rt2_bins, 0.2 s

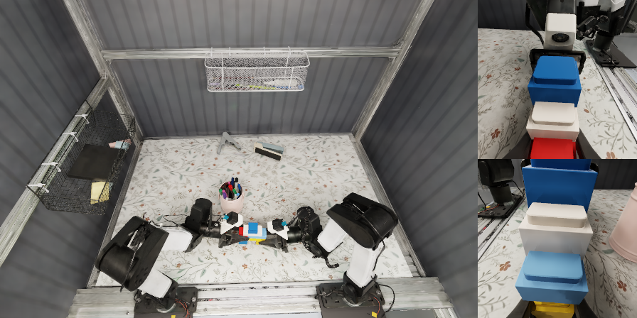R 183 -23 47, 2 97 -26, 100 -2 0, 32. L 187 39 83, -4 -95 -30, -100 3 5, 32. Camera -128 60 889, 63 -1 -77, -3 -100 -1

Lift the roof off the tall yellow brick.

0 128 128 123 127 129 128 205 128 128 130 128 128 128 206
